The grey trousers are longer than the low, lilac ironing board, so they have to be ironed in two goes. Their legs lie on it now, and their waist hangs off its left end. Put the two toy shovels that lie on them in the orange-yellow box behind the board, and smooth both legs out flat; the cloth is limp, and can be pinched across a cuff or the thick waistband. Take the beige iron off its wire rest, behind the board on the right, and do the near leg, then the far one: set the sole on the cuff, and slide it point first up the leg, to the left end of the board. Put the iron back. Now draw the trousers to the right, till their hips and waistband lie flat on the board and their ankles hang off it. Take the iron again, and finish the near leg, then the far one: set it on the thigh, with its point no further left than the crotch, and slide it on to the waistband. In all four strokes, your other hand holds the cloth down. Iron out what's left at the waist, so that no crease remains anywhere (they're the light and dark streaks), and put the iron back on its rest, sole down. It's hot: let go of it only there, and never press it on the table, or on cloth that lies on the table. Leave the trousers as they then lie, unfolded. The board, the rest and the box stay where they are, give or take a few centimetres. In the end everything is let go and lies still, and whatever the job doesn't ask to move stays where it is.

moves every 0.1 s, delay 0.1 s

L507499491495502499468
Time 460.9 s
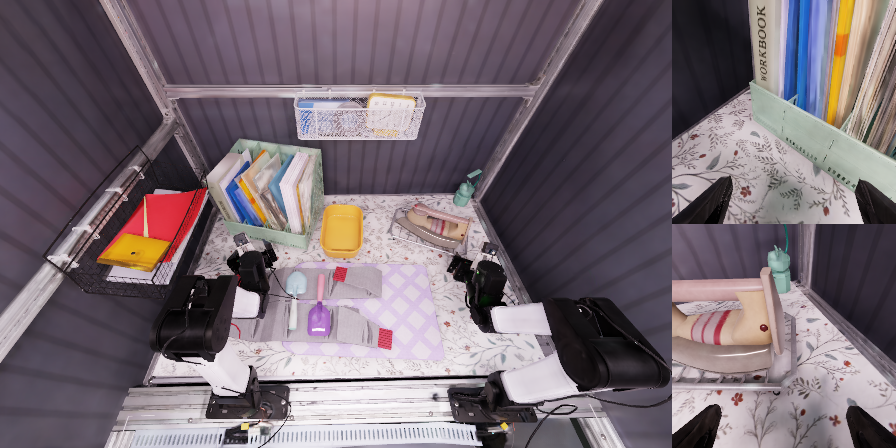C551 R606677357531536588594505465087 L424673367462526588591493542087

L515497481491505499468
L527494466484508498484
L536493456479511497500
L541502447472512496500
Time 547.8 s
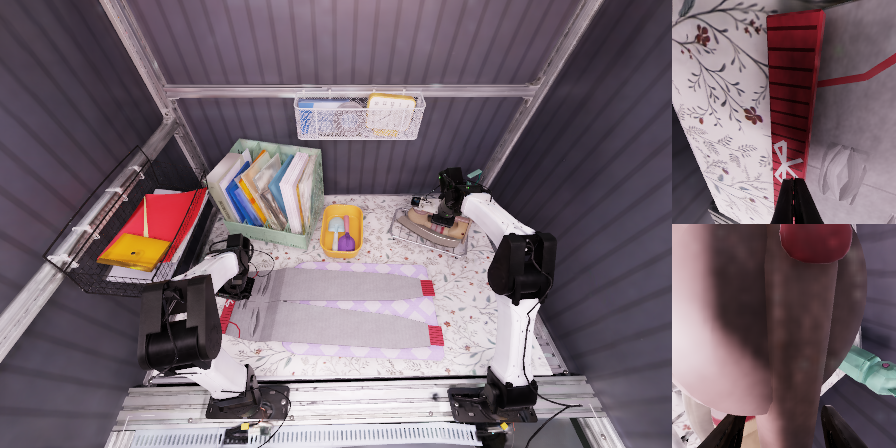C551 R593675400519587546534450580051 L417688331463593501592537492000

R491527474484498503500 L527478490501497499500
R491525473484498503500 L513486489500496499500
R489514468484498503508 L504488493502496500500
R487503462484498503508 L502488496503497500500
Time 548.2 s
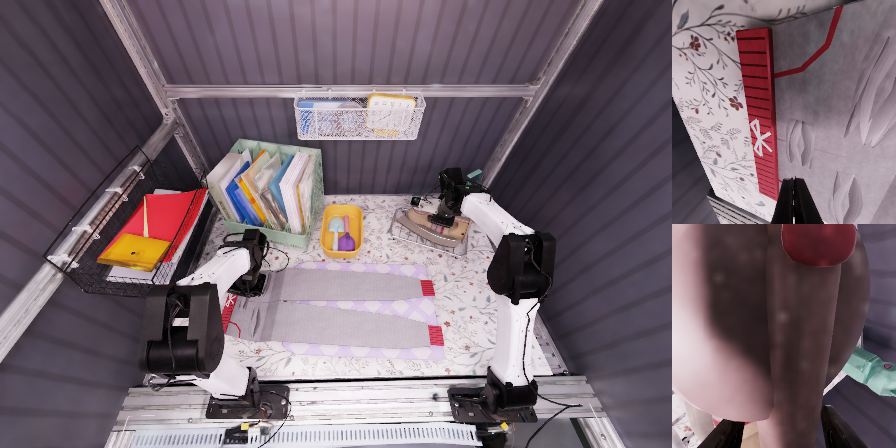C551 R592675400519587545535451580055 L423685329463593499593537492000

R482486451483497502505 L502488498504498500500
R478468442484497502500 L502488499504498500500
R470470426479494502500 L501490499503498500500
R466483413472491501500 L501495499
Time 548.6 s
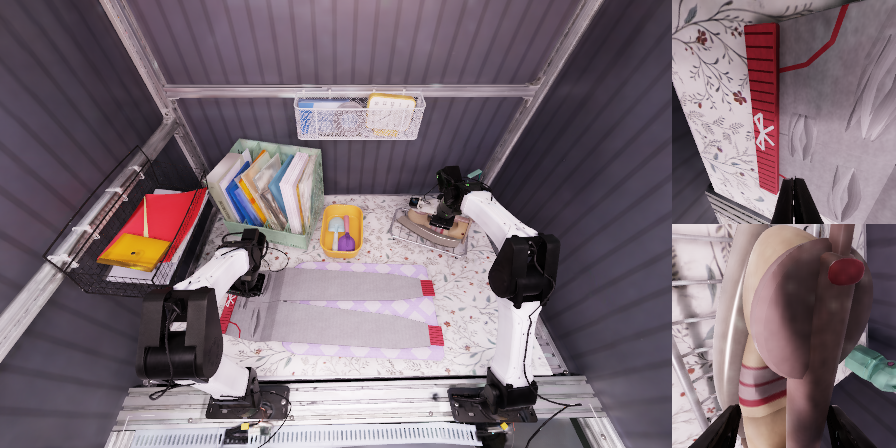C551 R587666393517589543533453582059 L423683328463593500593537495000

R466508402464488500500
R469528395458487499500
R477535396461488499526 L501499502
R483530401466489498526 L501499502
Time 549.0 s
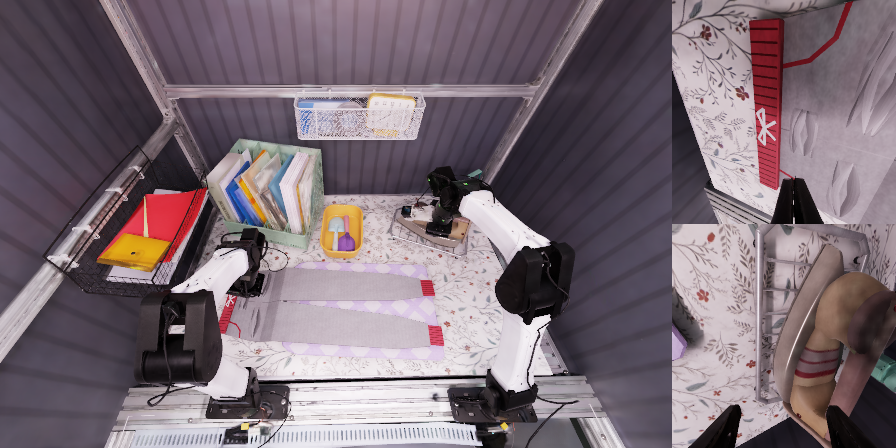C551 R576667373514596526523471593071 L423682328463593500593537496000

R489524409472490499514
R491521418477490499500
R493524425479490499500
R493525431480490499500
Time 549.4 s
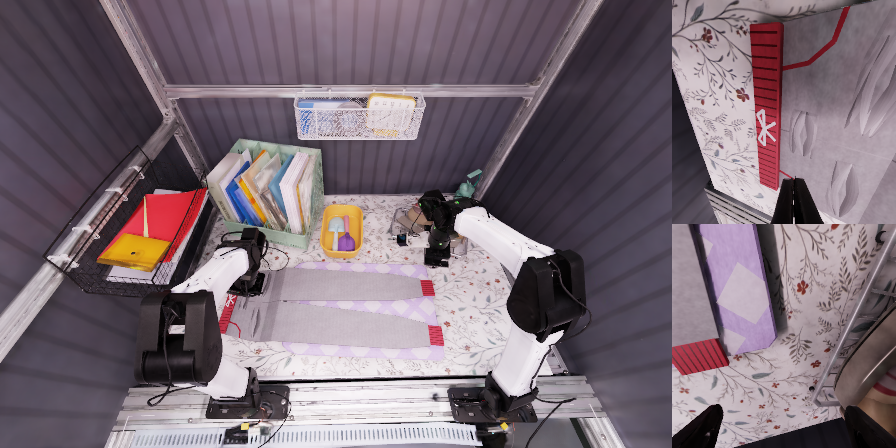C551 R573675353515598513515485598084 L423682328463593500593537496000

R494521442482491500500
R495516450484493500500
R498509460486495500500
R500504465486496500500
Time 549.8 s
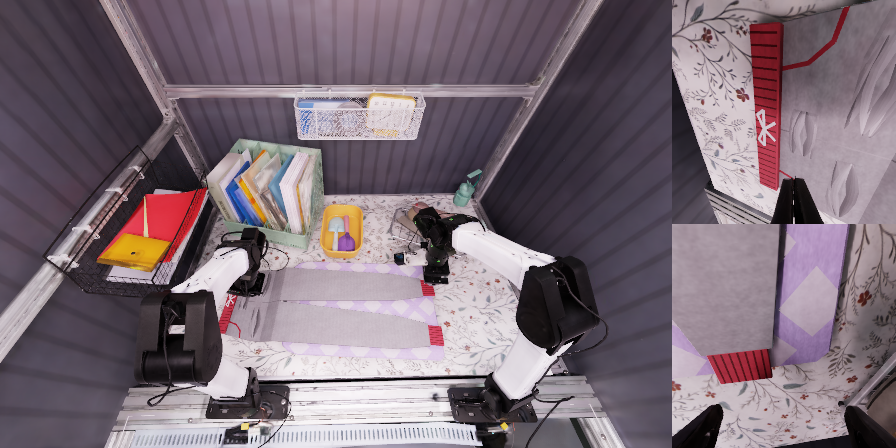C551 R571680346515598510509489599084 L423682328463593500593537496000

R501502468486497500500
R502502468486497500500
R503502467485497499500
R503502466485497499500
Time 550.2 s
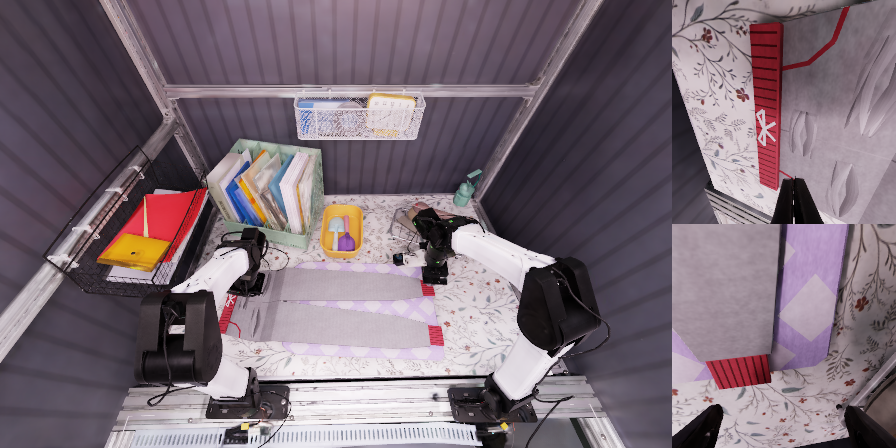C551 R570680346513598511508488599084 L423682328463593500593537496000

R504501467485498499500
R505501470486498498500
R505500474489499498500
R505500479491499497500
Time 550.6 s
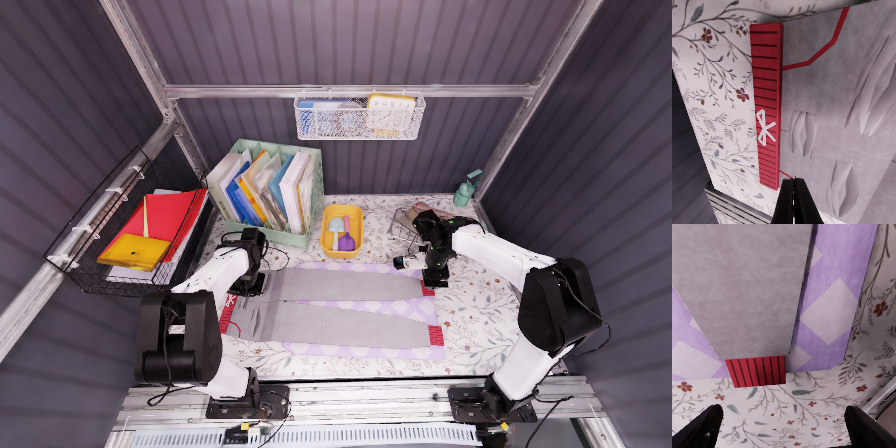C551 R570681342512599505507494600084 L423682328463593500593537496000

R505500484493500497500
R504500490495500498500
R503500494497501499500
R502500498
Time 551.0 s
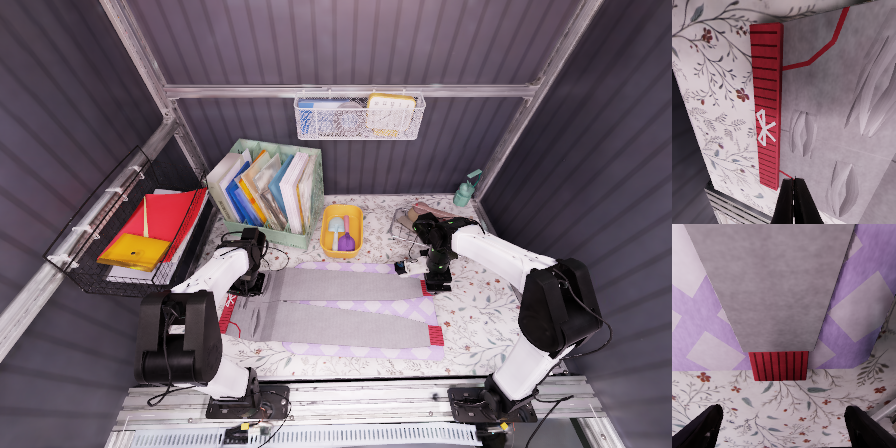C551 R571681338514599499506500600084 L423682328463593500593537496000

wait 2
R501500502
R501500502
R500500502
R500500502
R500500502
R500500502
R499500502
R499500502
hold
R499511502501499500495
R499521502501498500495
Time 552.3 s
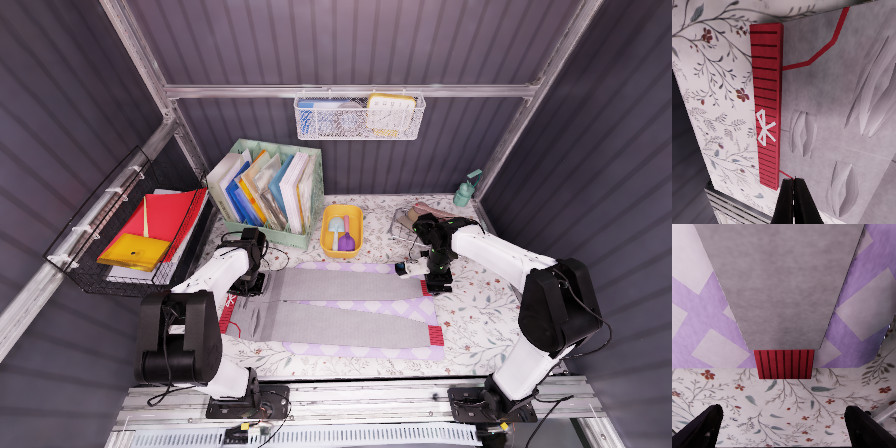C551 R571681338514599499506500600083 L423682328463593500593537496000

R499530501
R500535500499497499500
R500533502499497499500
R500530502
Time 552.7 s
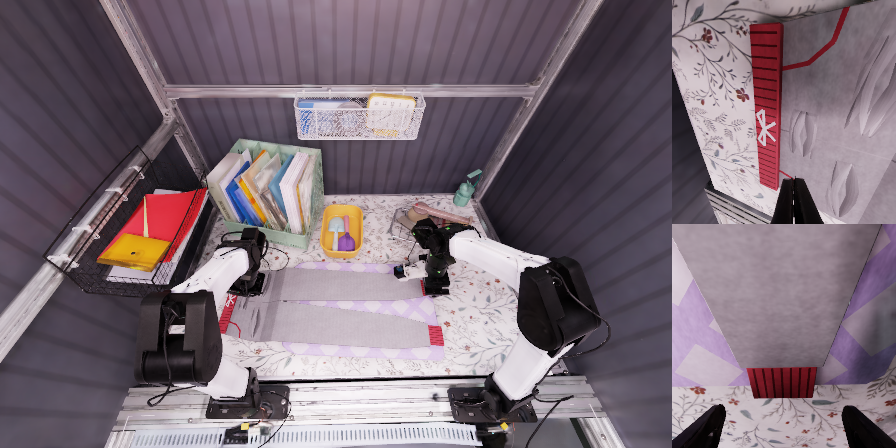C551 R571688338514599500505500600081 L423682328463593500593537496000

R501520501
R501514500
R501510499
R502510497
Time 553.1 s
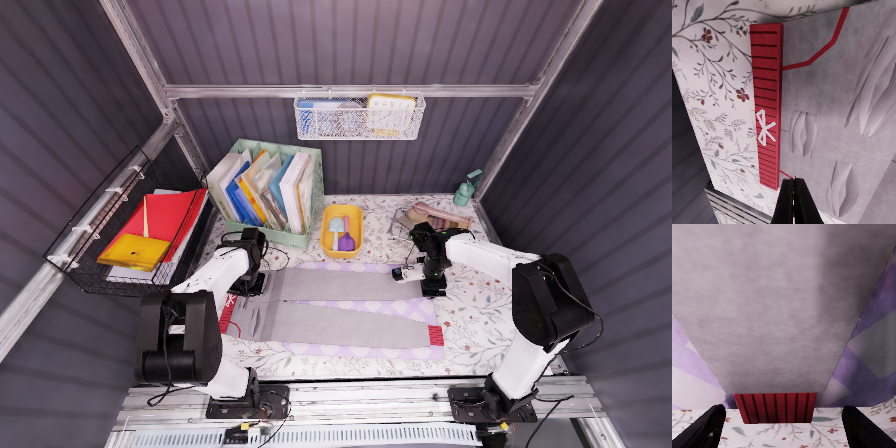C551 R570691339513599501505498600081 L423682328463593500593537496000

R503510496498498498500
R503510496497498498500
R503509496497499498500
R502505498
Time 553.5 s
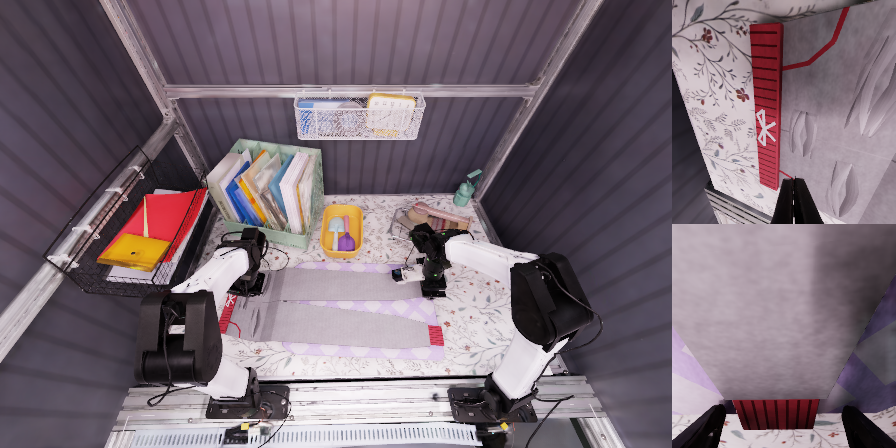C551 R571692338514599500504500600081 L423682328463593500593537496000

R501503499
R501503499499500499460
R501503498499500499460
R501503499500500500460
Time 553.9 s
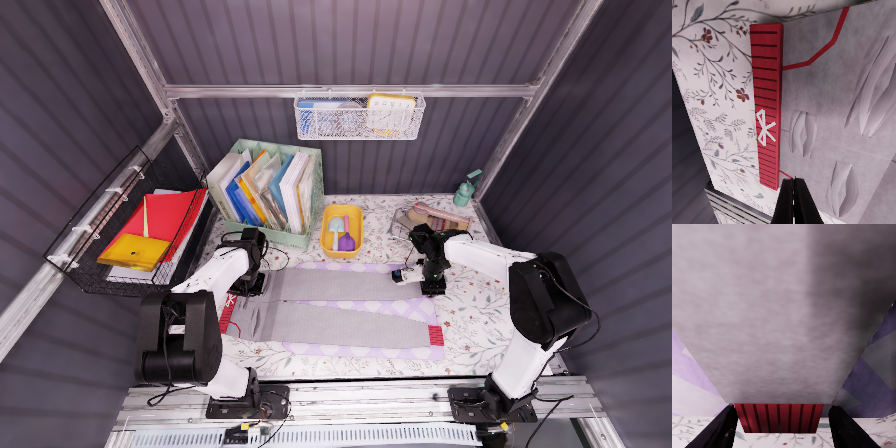C551 R571692338514599499504500600053 L423682328463593500593537496000

R500502500500500500460
R500503500500500500460
R500503500500500500460
R501502500
